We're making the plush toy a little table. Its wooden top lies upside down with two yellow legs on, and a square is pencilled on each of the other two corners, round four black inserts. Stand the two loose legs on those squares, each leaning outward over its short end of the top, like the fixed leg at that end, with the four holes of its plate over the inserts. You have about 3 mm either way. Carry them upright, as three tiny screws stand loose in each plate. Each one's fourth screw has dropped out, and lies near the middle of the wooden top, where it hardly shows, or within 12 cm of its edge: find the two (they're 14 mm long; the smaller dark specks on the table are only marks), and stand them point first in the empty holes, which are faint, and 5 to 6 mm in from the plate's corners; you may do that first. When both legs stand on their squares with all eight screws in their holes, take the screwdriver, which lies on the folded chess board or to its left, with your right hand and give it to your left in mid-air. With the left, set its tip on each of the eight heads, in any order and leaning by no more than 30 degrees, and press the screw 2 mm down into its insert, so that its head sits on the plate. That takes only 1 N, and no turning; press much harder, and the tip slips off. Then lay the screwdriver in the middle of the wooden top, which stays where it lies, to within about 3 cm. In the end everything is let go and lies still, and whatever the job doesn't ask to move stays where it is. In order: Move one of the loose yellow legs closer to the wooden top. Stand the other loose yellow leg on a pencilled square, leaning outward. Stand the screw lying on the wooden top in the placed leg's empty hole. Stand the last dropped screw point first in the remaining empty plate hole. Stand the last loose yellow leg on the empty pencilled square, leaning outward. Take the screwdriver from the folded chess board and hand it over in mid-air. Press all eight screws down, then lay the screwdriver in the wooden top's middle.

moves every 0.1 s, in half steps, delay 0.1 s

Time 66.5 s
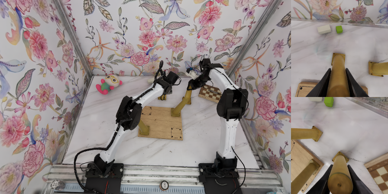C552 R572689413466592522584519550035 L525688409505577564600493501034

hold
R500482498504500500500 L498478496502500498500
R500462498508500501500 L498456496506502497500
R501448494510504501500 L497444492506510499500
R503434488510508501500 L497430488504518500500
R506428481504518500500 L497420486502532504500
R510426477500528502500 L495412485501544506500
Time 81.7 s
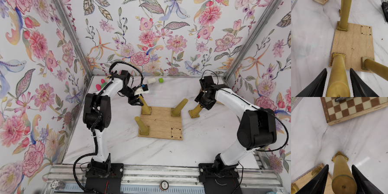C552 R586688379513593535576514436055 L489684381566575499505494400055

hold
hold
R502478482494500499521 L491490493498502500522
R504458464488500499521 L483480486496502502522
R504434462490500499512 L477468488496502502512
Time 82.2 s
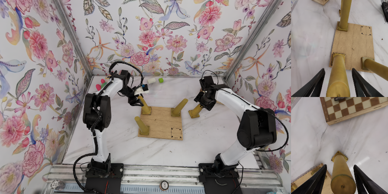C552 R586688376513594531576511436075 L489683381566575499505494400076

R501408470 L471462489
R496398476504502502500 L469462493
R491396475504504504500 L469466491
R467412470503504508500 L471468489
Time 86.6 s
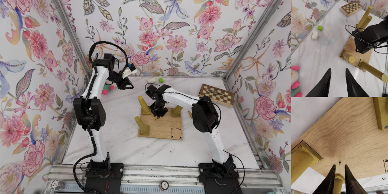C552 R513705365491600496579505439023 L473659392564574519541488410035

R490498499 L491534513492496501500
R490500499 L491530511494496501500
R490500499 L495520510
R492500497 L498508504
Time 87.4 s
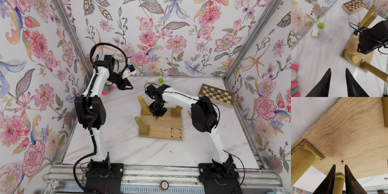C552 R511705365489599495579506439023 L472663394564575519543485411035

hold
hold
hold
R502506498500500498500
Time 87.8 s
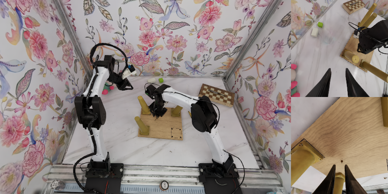C552 R511705365489599494579505439023 L472663394564575518543485411035

R504512498498500496500
R504514498
R504518498496500496500
R504518500
R502512500498500496500
R502510502
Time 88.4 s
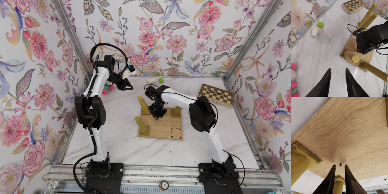C552 R512708364491599492579502439023 L472663394564575518543485411035

R502510502
R504510500498500498500
R504510500
R504512500
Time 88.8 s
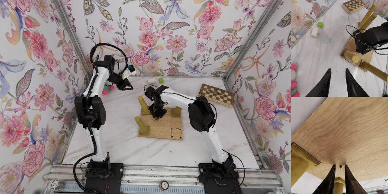C552 R512709364492599491579501439023 L472663394564575518543485411035

R504510500498500498500
R504510500
R504510500498500496500
R504510500
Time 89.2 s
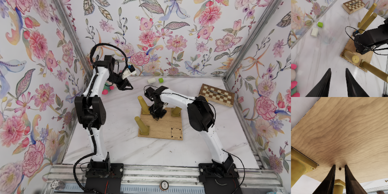C552 R512710364493599491579500439023 L472663394564575518543485411035

R504512498
R504516498
R504518498498500496500
R504518498
R500500500500500500500
hold
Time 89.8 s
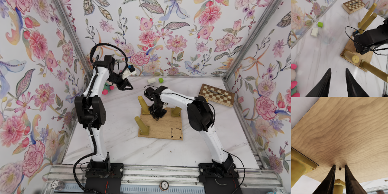C552 R512710364493599490579499439023 L472663394564575518543485411035

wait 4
R500500500500500500495
R500500500500500500495
R500500500500500500494
R500500500500500500494
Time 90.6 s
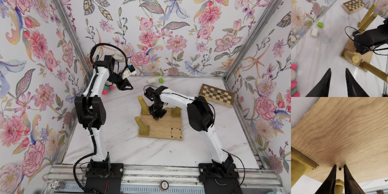C552 R512710364493599490579499439018 L472663394564575518543485411035

R500500500500500500494
R500500500500500500495
R500500500500500500495
R500500500500500500495
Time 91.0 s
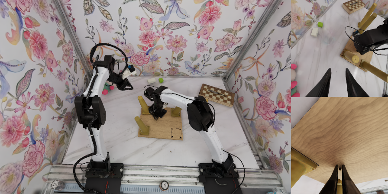C552 R512710364493599490579499439007 L472663394564575518543485411035

R500500500500500500495
hold
hold
hold
R500500500500500500507
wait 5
R495482508506498505500 L510496501496496498500
R493466513511498507500 L518492502492492495500
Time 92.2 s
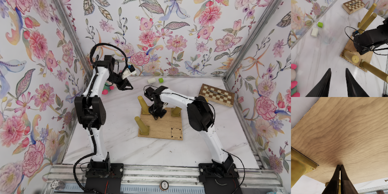C552 R512710364493599490579499439005 L472663394564575518543485411035

R488460523523492510500 L528488501493490493500
R483456532533484511500 L534482501493490493500
R482452534545476511500 L544476503493490491500
R482448536553470510500 L548472505495490491500
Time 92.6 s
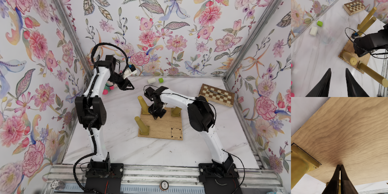C552 R511710365492600495581504441005 L474663393564575517547480414035

R484448535557468508500 L552464507495490489500
R484448539557468508500 L553458511497488490500
R484450541559468508500 L555458512497488490500
R484450541559468508500 L555462510497488490500
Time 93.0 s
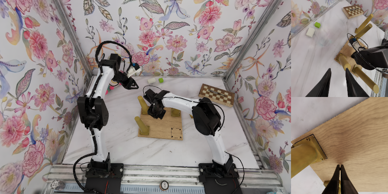C552 R509708366489598515589517458005 L482659392565574517551473418035

R484448539560470506500 L555464510497488490500
R482444538561470508500 L555464512497488490500
R480442540563470509500 L555462514497486490500
R482440538563470509500 L555462516499486490500
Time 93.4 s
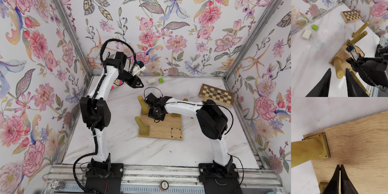C552 R509708367486594530594522475005 L489656391567572516553468421035

R480438540564472507500 L555468516497486490500
R480436538564472507500 L555470516497486490500
R480434536566474507500 L554468518499486490500
R482434534566474507500 L554472518499486490500
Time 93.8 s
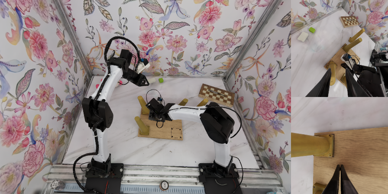C552 R509707368480586547597525495005 L497651390569570517556463426035

R480432536566476507500 L554474520499484492500
R478428536568476507500 L554474520499484492500
R476426536568478505500 L554472520499484492500
R474424534568478505500 L554474520499484492500
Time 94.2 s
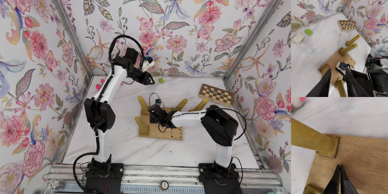C552 R508707369474575561597522515005 L505647389571568518558458430035

R472420533568480505500 L552480521499486492500
R473420531566480505500 L552486523499486494500
R479426528554488506500 L538494526500488496500
R482440522548488505500 L536500526500490496500
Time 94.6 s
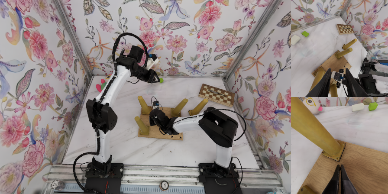C552 R505704371466558574594513533005 L512642388573565521560454434035

R486456517542490502500 L533506528500492498500
R493472511536490500500 L531506527500494498500
R495484508528494499500 L532506525502496498500
R499484508522496500500 L526510523
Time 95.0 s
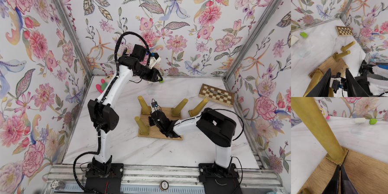C552 R504702372462549578592507540005 L515640388573564522561452436035

R499484506520498500500 L524512523
R502488504516498502500 L524510523504496498500
R504494502514498499500 L524512523
R504492504512500501500 L522512522
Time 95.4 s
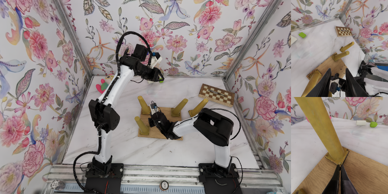C552 R504703372461546580590502543005 L517640388574564522561452437035

R502486504512502503500 L518514522
R501482506512502505500 L514514522
R501480506512502505500 L514516524
R501482506510502505500 L514516522
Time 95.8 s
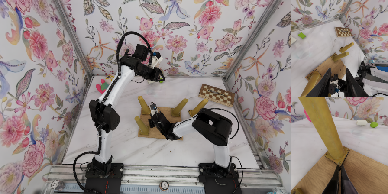C552 R503704371461546580590501544005 L517639388574564522561451437035

R504482504510502505500 L514516522
R504484504508502505500 L512516519
R502488504506502505500 L509516515
R500488504 L503512510
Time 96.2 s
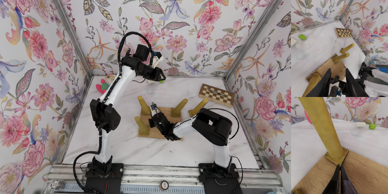C552 R504703372461543581590500543005 L519641390574563524561452437035

R498492502 L502502504
L500496500
L500496498
L500496498
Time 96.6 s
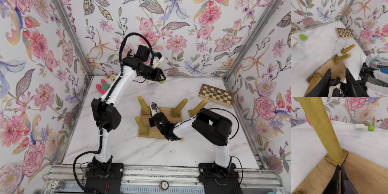C552 R504702372461541582590501543005 L519642391573564524562453437035

L500496498
L500496498
hold
L500496498
L500496498
L500496498
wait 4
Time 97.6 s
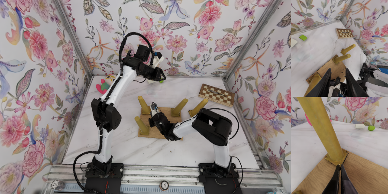C552 R504702372461542582590501543005 L519641391574563524561453437035

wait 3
R497498508
R495498514502502502500
R492498515
R490498519
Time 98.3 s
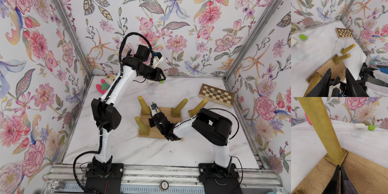C552 R504702372461542582590500543005 L519641391573564524562453437035

R490500523
R490502523502504502500
R492506519
R496508516
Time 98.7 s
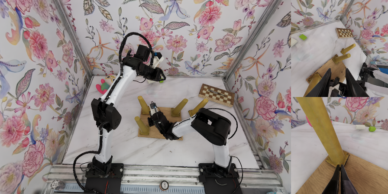C552 R502702373461541582590501543005 L519641391573564524562453437035

R499508512
R499506512
R499506512500502500500
R499506512
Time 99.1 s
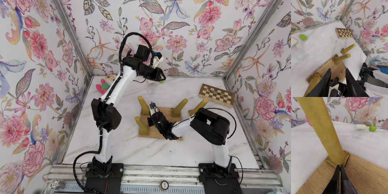C552 R502702373461541582590501543005 L519641391573564524562453437035

R499506512
R499506512
R499506512
R501504512
R503500508
R501498506
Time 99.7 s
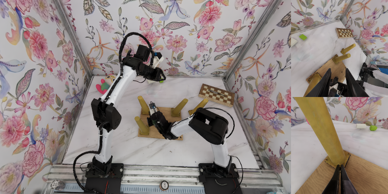C552 R502703374461542582591501542005 L519641391573564524562453437035

R500496504
hold
hold
hold
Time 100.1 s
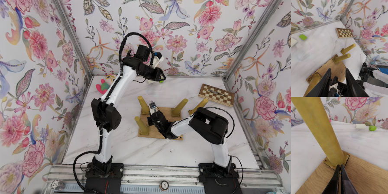C552 R502703375462541583591501542005 L519641391573564524562453437035

hold
R500496502
R500494502
R500494502
R500496502
hold
hold
R498498500
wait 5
R500502498
R500504498
R500508498
R500510498498500498500
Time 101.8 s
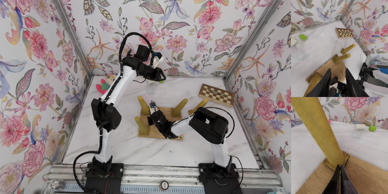C552 R502703376461541583591501542005 L519641391573564524562453437035

R502514498
R502518496
R502520496
R504524496496500496500
R504520496
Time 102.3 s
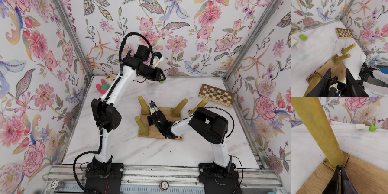C552 R502703375461541583591501542005 L519641391573564524562453437035

R502516498
R502514498
R502514498
R502514498
R502512498
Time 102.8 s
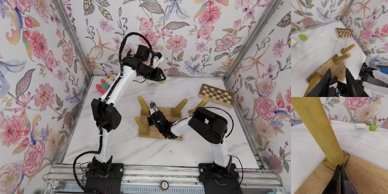C552 R502704375462542582591501542005 L519641391573564524562453437035

R502508498
R502504498
hold
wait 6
R502502498500500498514
